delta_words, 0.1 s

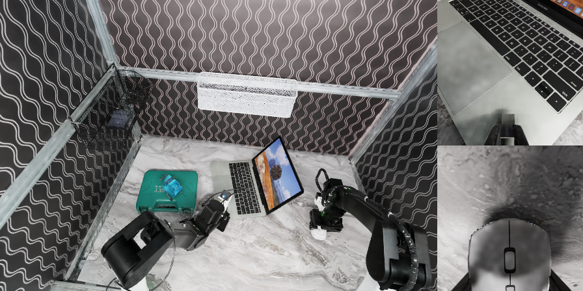R 433 856 347, -1 100 -1, 99 0 -12, 58. L 51 838 408, 43 60 67, 84 1 -55, 13. Camera 876, 3 74 68, 100 -3 0

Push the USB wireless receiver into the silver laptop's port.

R left 1 down 16 near 7 tipnear 2 tipright 1 close 6 L right 3 up 16 away 4 tipaway 1 tipright 1 close 6
